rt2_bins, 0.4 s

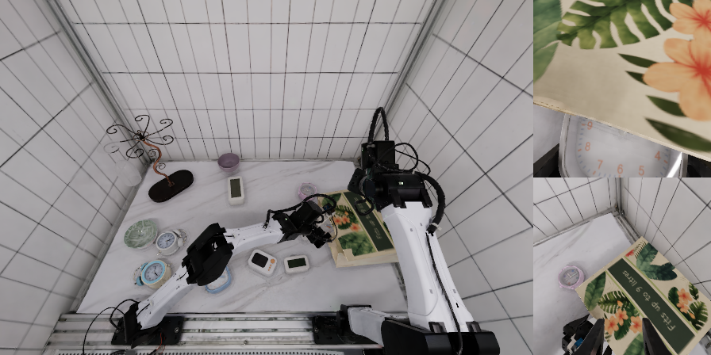R 329 -363 315, 60 -35 -72, -50 -87 0, 33. L 323 -278 47, 29 -69 -67, -89 -45 8, 92. Camera -54 -59 800, 65 0 -76, 0 -100 0

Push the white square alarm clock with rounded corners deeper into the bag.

0 128 128 128 128 128 128 164 128 128 128 128 129 128 15
